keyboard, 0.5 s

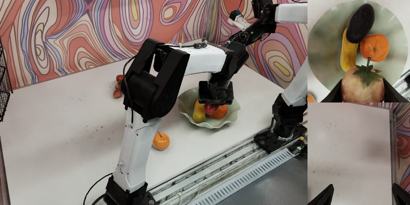R 350 492 969, -32 76 56, 79 -11 60, 94. L 199 542 648, 8 90 42, 100 -5 -7, 55. Camera 659, 0 64 77, 100 -1 0

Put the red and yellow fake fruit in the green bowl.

L> f20 x5
